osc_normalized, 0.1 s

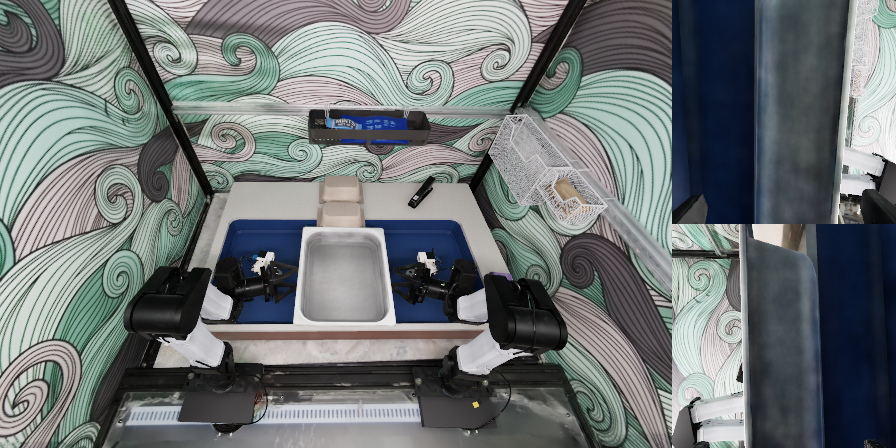R 251 -167 127, 29 95 -9, -3 -8 -100, 91. L 247 141 120, 31 -94 -12, 6 -11 99, 92. Camera -142 21 857, 63 -1 -77, 2 -100 2

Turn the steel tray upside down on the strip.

[0.005, 0.029, 0.005, 0.013, -0.007, 0.040, -1.00, 0.007, -0.030, -0.001, -0.013, -0.004, -0.045, -1.00]
